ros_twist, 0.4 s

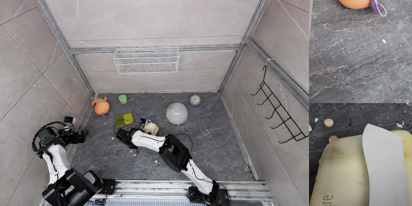R 316 59 75, 70 -29 -65, -29 -95 11, 66. L 247 447 177, 78 0 -63, 0 -100 0, 94. Camera -99 -57 876, 64 8 -76, 8 -100 -4

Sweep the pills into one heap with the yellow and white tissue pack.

right_twist: {linear: {x: -0.060, y: 0.124, z: 0.000}, angular: {x: 0.05, y: 0.01, z: 0.68}}
right_gripper: {position: 0.026}
left_twist: {linear: {x: 0.000, y: 0.000, z: 0.000}, angular: {x: 0.00, y: 0.00, z: 0.00}}
left_gripper: {position: 0.094}
